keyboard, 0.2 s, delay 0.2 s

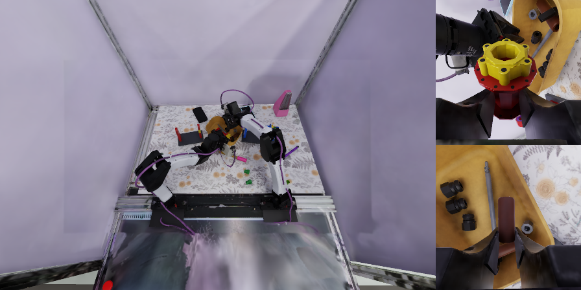R 62 873 662, -27 80 53, 86 -4 50, 22. L 0 796 545, 53 40 75, -23 92 -33, 34. Camera 958, -2 86 51, 100 2 0

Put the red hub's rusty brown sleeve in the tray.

R> f6 x22 L> x34
